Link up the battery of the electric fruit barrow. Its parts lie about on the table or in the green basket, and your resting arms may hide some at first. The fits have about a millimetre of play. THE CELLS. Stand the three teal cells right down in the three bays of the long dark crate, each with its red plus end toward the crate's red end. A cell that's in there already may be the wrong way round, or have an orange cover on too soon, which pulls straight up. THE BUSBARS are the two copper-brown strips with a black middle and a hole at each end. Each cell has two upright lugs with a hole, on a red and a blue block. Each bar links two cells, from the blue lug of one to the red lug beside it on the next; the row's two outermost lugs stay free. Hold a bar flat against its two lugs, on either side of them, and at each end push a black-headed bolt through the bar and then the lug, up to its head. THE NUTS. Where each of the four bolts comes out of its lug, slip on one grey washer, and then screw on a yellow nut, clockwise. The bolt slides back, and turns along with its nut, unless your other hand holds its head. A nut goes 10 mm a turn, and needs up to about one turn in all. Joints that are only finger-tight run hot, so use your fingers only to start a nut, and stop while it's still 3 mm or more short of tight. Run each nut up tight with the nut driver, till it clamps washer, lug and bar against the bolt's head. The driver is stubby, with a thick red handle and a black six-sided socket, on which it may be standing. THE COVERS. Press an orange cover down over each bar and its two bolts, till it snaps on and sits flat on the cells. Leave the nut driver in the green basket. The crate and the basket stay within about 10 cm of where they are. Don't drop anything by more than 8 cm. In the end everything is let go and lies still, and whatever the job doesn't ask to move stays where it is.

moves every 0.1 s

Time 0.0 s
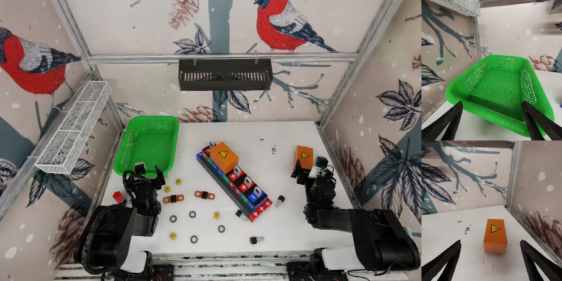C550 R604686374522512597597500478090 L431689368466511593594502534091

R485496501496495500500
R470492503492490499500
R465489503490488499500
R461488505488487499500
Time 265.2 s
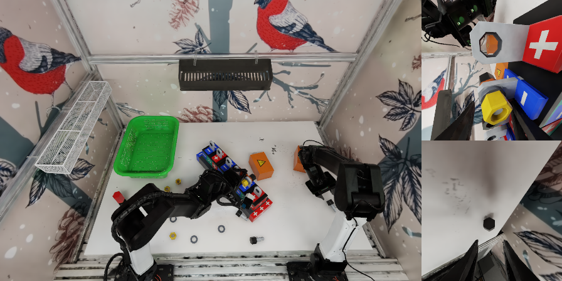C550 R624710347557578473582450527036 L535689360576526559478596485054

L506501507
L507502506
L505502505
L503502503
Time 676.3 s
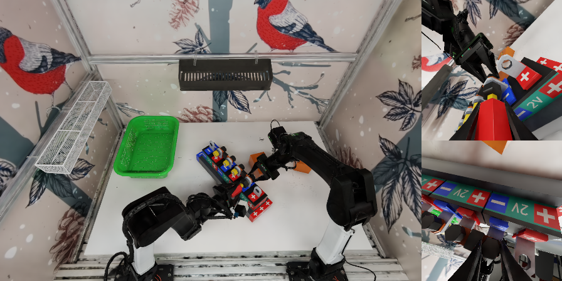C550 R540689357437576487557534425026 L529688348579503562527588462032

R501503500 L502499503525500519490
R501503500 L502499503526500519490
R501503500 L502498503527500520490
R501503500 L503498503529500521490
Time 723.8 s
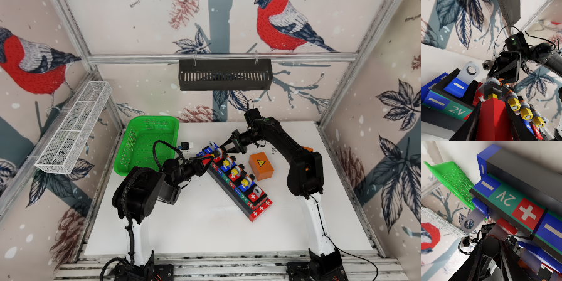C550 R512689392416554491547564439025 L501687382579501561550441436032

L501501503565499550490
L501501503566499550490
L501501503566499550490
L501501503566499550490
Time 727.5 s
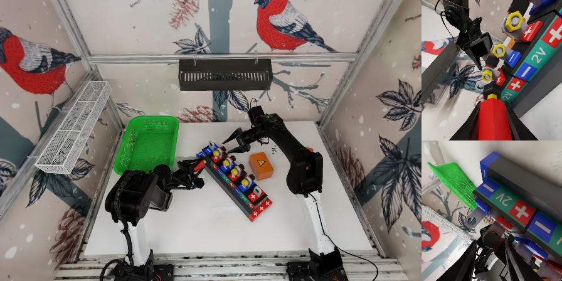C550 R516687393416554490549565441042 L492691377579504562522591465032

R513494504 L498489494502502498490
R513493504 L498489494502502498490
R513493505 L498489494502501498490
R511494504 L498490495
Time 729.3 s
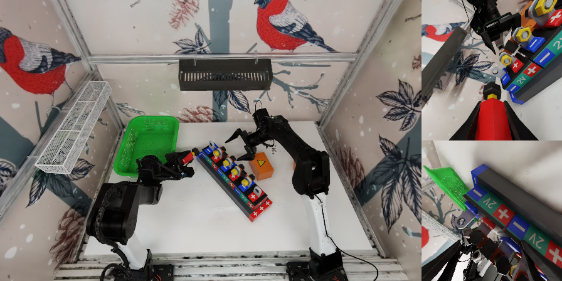C550 R523691392422562493556565448090 L478681382571512569526588459032

R521495501520497488500 L467504518480492506490
R523499501520497486500 L467504517479492505490
R522499502518497487500 L471504513481493505490
R525499503520496486500 L468505512479492505490
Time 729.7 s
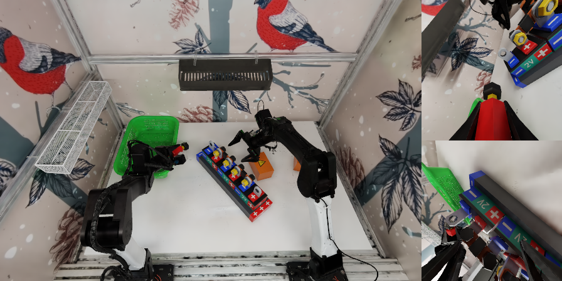C550 R528692390428570498565565460090 L467680388564526573527581447032

R527499503522495484500 L466507511477491506490
R530500500522494482500 L462509511475489507490
R531499501523493481500 L461512509474488508490
R530500501524491480500 L463521504472489508490
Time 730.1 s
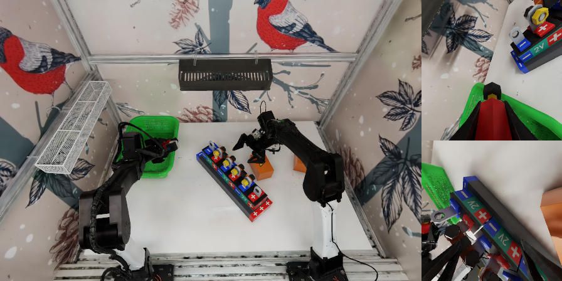C550 R534695388439579505576560476090 L456677394553542574531572437032

R530501501523491479500 L465530501469489509490
R530502501522490479500 L467537498468490509490
R530501502522490478500 L468538495468490510490
R531501502521489478500 L469538492469492512490
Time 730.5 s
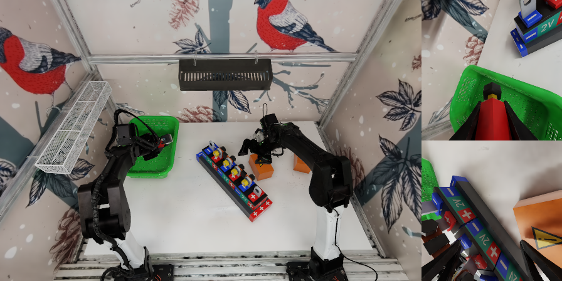C550 R542698386453587513587548494090 L445683396541563566534557425032

R531501502520489477500 L470537491469493513490
R532500502520489477500 L471537489469494513490
R531500501519489477500 L472537486469495514490
R530499501518488477500 L472537483469497514490
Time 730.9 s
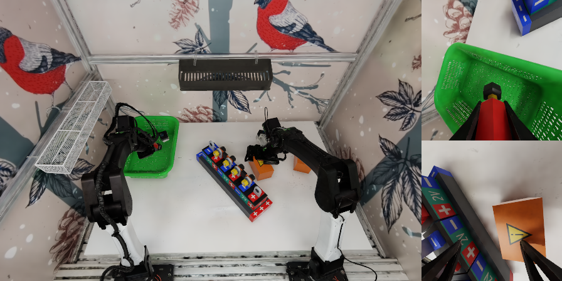C550 R550701385467592519594532508090 L437689397529579554535543417032

R529498502518488477500 L472536482468498514490
R529498501517488476500 L472535481468499514490
R529499500516488476500 L472534479468500514490
R521495503513491482500 L474533476467501514490
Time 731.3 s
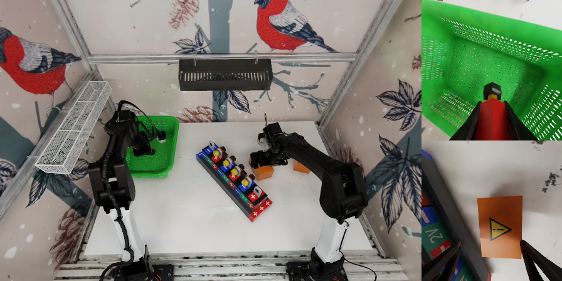C550 R558704382484595527596509525090 L428697398514594531533525409032

R514492506510495488500 L476531474468503513490
R508490507508498493500 L482526474472503510490
R505490505507500495500 L488524472477503507490
R504490504506501496500 L493521474482503504490
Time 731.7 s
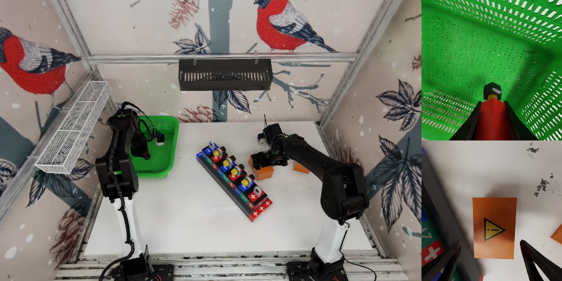C550 R560704383488595530596503529090 L422703397505599514532512406032

R504491503505501497500 L495519479486503503490
R503492502504501498500 L496518484488503502490
R502495501503501499500 L497519487489503501490
R501498500 L497518488490503501490
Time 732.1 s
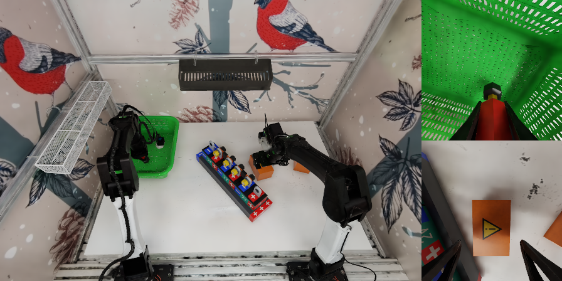C550 R561701384490593534596499529090 L421707395503600509531508405032

L498517488490503501490
L498515488491503501490
L498513489491503501490
L499511489492503500490
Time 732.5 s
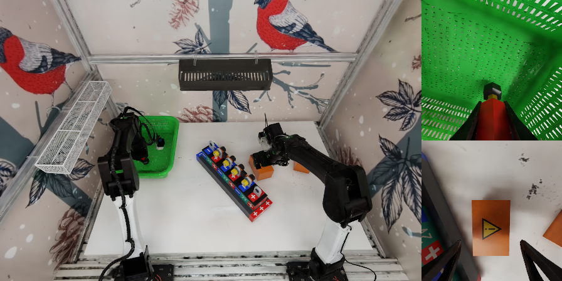C550 R561701384491593535596499529090 L420709395502600507531506405032

L500510489492503500490
L500509488492503500490
L500508488492503500490
L501508488493503500490
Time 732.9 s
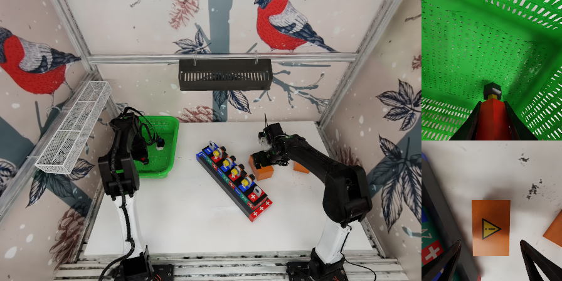C550 R561701384491593535596499529090 L420710395501600506530505405032

L501508489493503500490
L501505490495502499490
L501503493496501499490
L501501496
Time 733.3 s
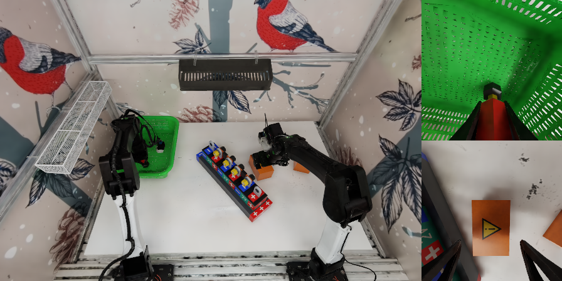C550 R561701384491593535596499529090 L420711392502600501528500404032

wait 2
L500502501
L500505502
L500508502
L500511502
L500514502
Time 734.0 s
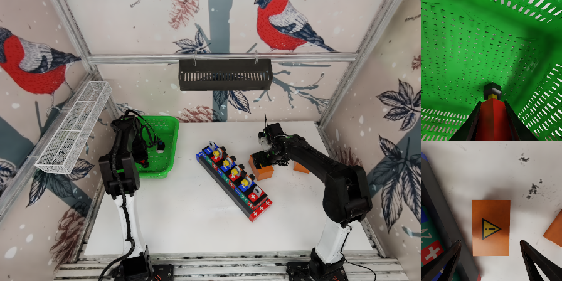C550 R561701384491593535596499529090 L420712392502600500528500404032

L501514501
L501514502
L501514502
L500500500
L500500500
L500499500
hold
L500499501501500500535
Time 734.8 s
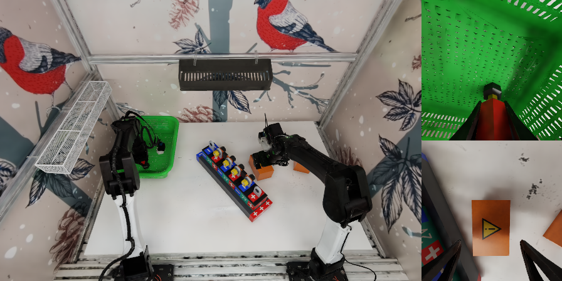C550 R561701384491593535596499528090 L420713392502600500528499404034

L500499501501500500535
L500499501500500500530
hold
hold
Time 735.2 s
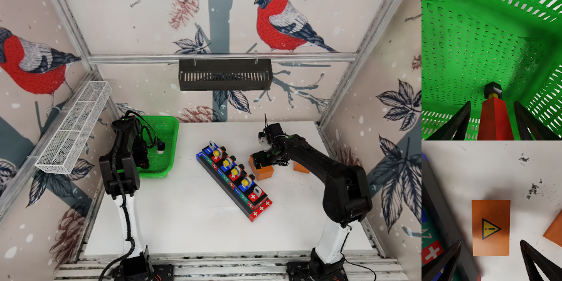C550 R561701384491593535596499528090 L420713392502600501528500404066

hold
L500502499
L500502499
L500502499
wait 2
L501493497
L502485494
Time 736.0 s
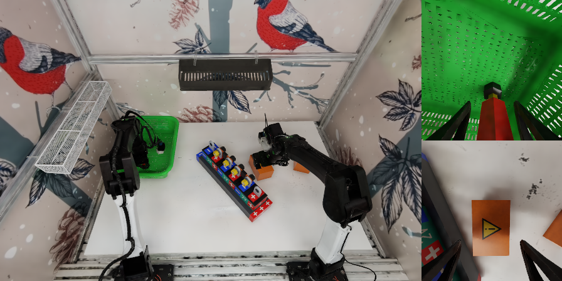C550 R561701384491593535596499528090 L420713392502600499528499404066

L502478493
L502470494
L501463496
L501459497
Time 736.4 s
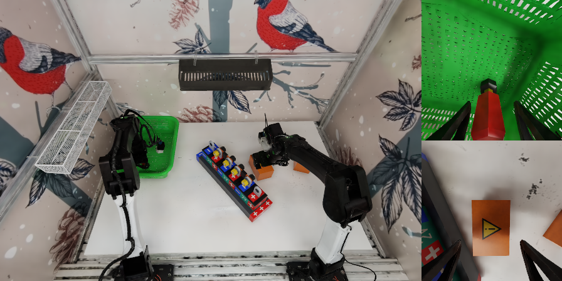C550 R561701384491593535596499528090 L421709390503600498528497404066

L502454497507500501500
L503451496511501502500
L505446494518501503500
L507441494524501505500
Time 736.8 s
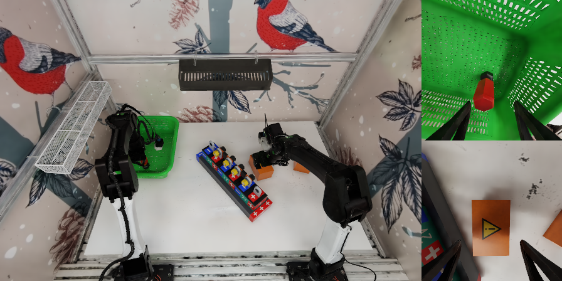C550 R561701384491593535596499528090 L421699387501600503528503404066

L507438499530501506500
L505439506534501506500
L502456511527501505500
L501472514519501503500
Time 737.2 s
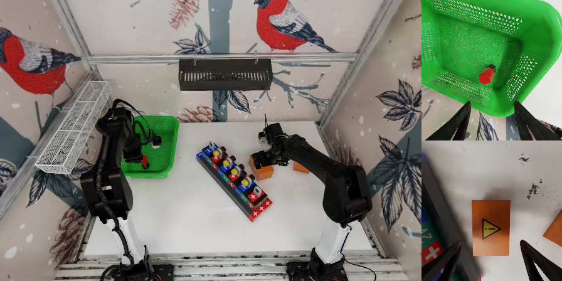C550 R561701384491593535596499528090 L422685384497597526527525407066

L501484516512501502500
L502492510507501501500
L503493507505501501500
L503493506505501501500
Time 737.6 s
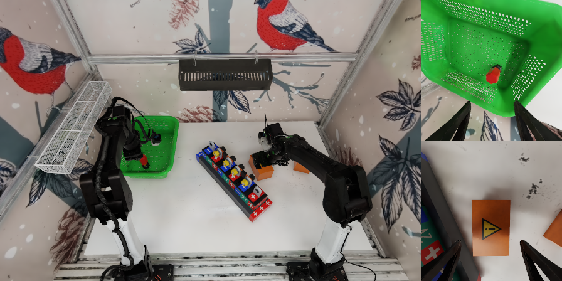C550 R561701384491593535596499528090 L421684386496595530527530409066

L503493504504501501500
L503493502503501500500
L502492501
L501493500
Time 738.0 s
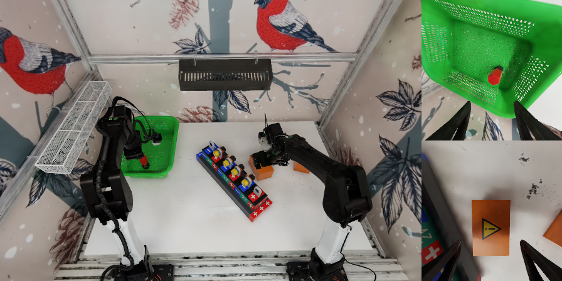C550 R561701384491593535596499528090 L422683387496595532526532409066

L501494500
L501496500
hold
hold
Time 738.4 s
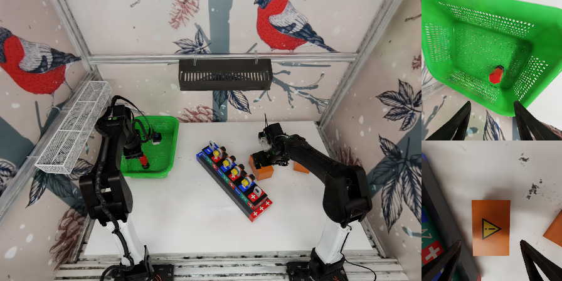C550 R561701384491593535596499528090 L422682387496594533526533409066

hold
R500509503498501501500
R500517507497502501500
R500517507497502501500
R499520508
R498517510
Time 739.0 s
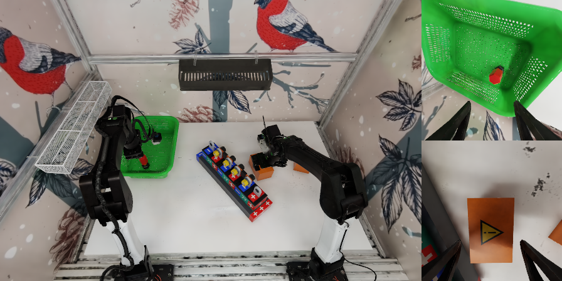C550 R561706384492595531596499528090 L422682387496594533526533409066

R498516511
R498518510
R498519508
R499514507
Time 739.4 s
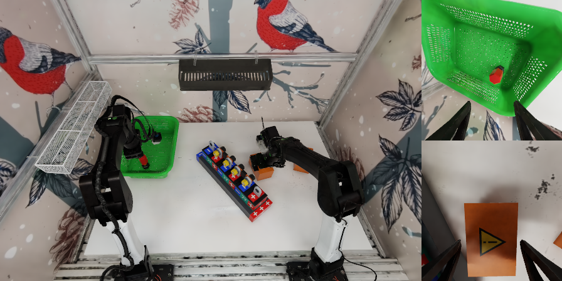C550 R560709386491594532596499528090 L422682387496594533526533409066

R499513506
R500513506
R499515506
R500517506
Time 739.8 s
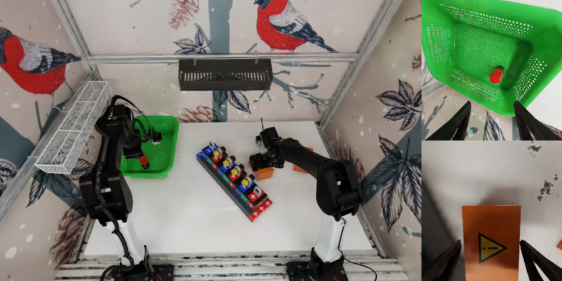C550 R560711387491594533596499528090 L422682387496594533526533409066

R500514505
R500511504
R500508504
R500507504
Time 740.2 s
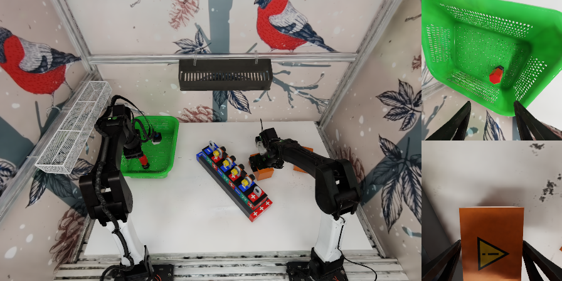C550 R559712387491594533596499528090 L422682387496594533526533409066

R500507503
R500508503
R500506502
R500504502
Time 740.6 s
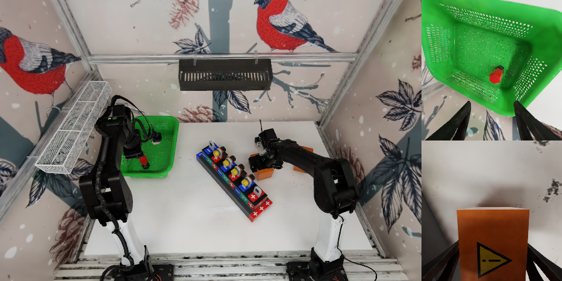C550 R559714387491594532596500528090 L422682387496594533526533409066

hold
R501500501
hold
hold
hold
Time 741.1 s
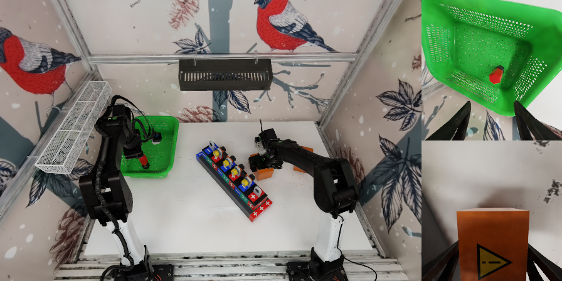C550 R559714388490594532596501528090 L422682387496594533526533409066

R501500500500500500460
R501500500500500500460
R500500500500500500460
R500500500500500500460
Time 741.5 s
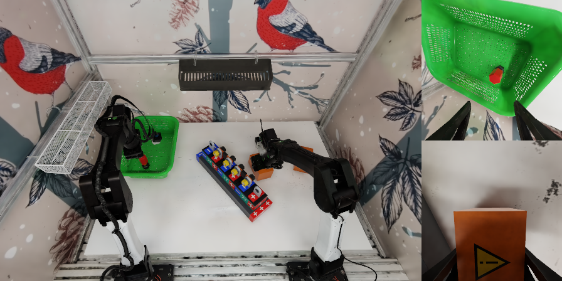C550 R559714388490594532596501527072 L422682387496594533526533409066

R500500500500500500460
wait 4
R500485499
R500471498
R498450491500498500490
R496431486502497500490
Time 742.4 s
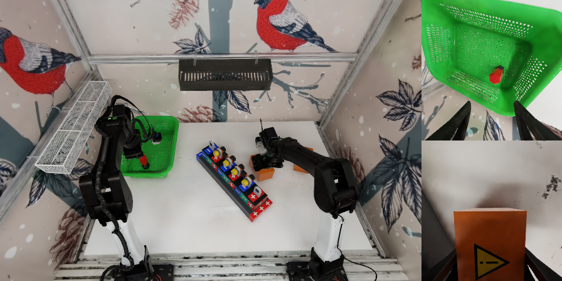C550 R560711386492596528596500527072 L422682387496594533526533409066

R495414481504496501490
R496426484505497501490
R495426480505496501490
R490431472502494500490
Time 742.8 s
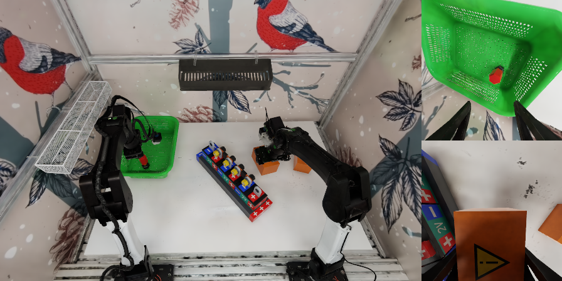C550 R560692382490595531596501528072 L422682387496594533526533409066

R486426465501492500490
R477430465503488501490
R472440463503486501490
R470454463502485500490
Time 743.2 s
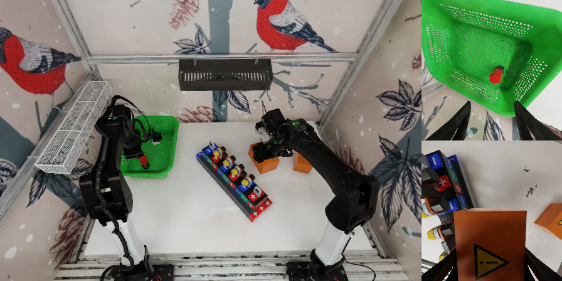C550 R552677374487595530593501537072 L422682387496594533526533409066

R478468472502488500490
R476475475503488500490
R474478478504487501490
R470477479505486502490
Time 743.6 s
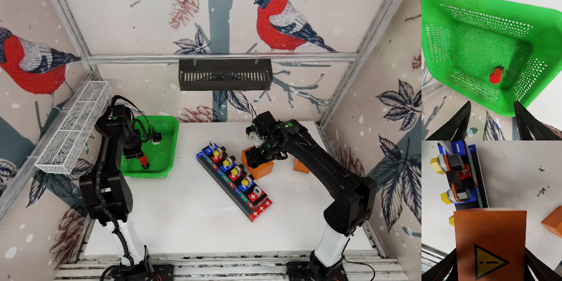C550 R546675368486596526589501546072 L422682387496594533526533409066

R470476481506486502490
R479476487506490502490
R484479491506492503490
R486484492505493503490
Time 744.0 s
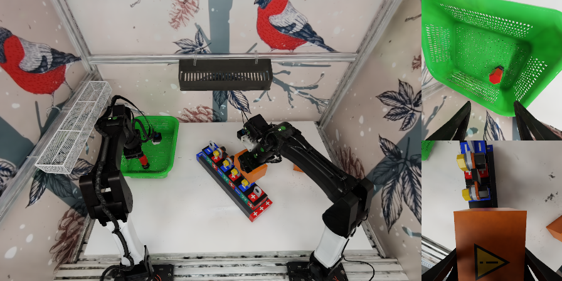C550 R538675363483595525584501555072 L422682387496594533526533409066

R487487492505493503490
R487488493505493502490
R488489493505493502490
R488489494505493503490
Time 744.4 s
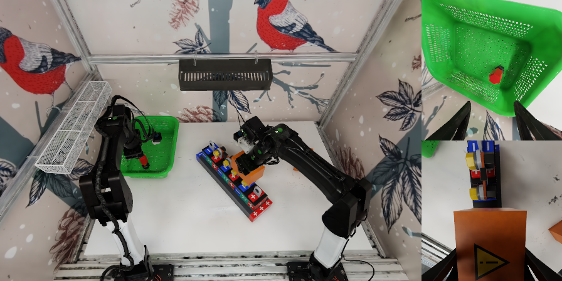C550 R535675362482595524582501558072 L422682387496594533526533409066

R489491494505494503490
R489490494505494503490
R490488495505495503490
R493488495504495502490
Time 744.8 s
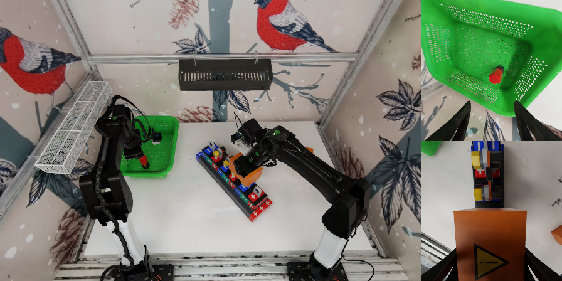C550 R533677361481595524580501560072 L422682387496594533526533409066

R495486496504496502490
R496485497504496502490
R496485497504496502490
R496485497504496502490
R496486498504497502490
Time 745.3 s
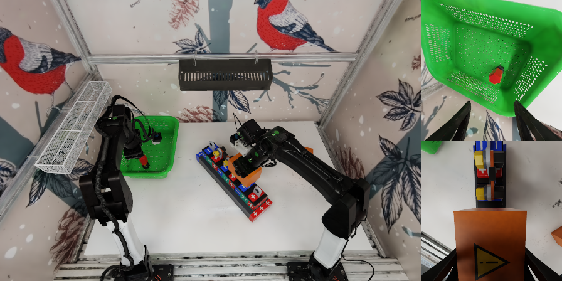C550 R533677360481595524579500561072 L422682387496594533526533409066

R497486498504498503490
R499487500504499502490
R499491501503500502490
R499496502
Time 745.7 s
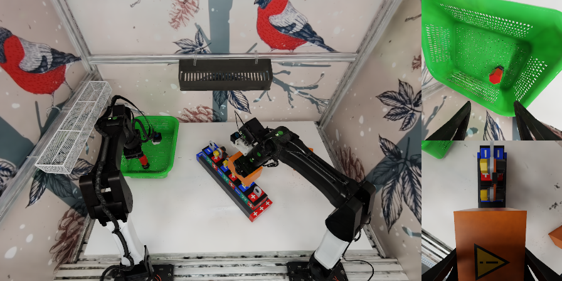C550 R532673360479594527578500563072 L422682387496594533526533409066

R499501502
R499501502
R499501502
R499502502
R499501501
R500502501
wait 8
R501506500499501499490
R502509499499502499490
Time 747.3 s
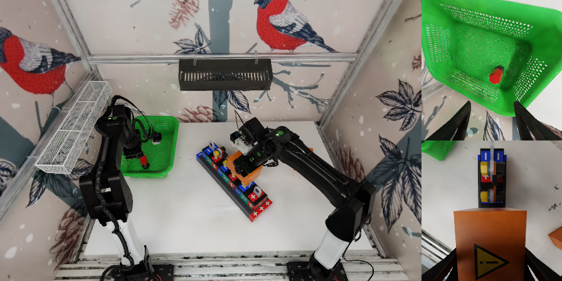C550 R532673360478594528578500563072 L422682387496594533526533409066

R502516499
R502522498
R502520498
R501514500
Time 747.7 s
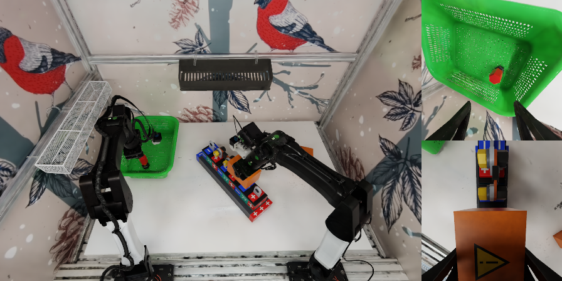C550 R532679360479594526578500562072 L422682387496594533526533409066

R501509500
R501508500
R502507500
R502507500
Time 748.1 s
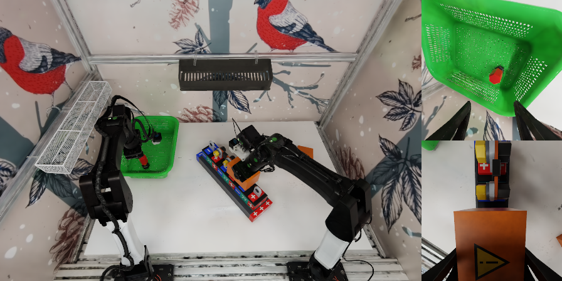C550 R532683360480595525578500562072 L422682387496594533526533409066

R502506500
R502503500
R502499500502502502490
R502497500502502502490
